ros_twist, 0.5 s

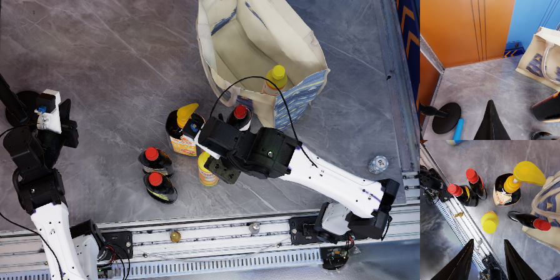R 152 -25 274, 22 33 -92, 83 -56 0, 47. L 304 306 258, 90 -29 -33, -30 -95 1, 0. Camera -112 13 1376, 27 -2 -96, -8 -100 0

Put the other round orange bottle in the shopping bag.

right_twist: {linear: {x: 0.013, y: 0.017, z: -0.049}, angular: {x: 0.00, y: 0.00, z: 0.00}}
right_gripper: {position: 0.047}
left_twist: {linear: {x: 0.000, y: 0.000, z: 0.000}, angular: {x: 0.00, y: 0.00, z: 0.00}}
left_gripper: {position: 0.000}
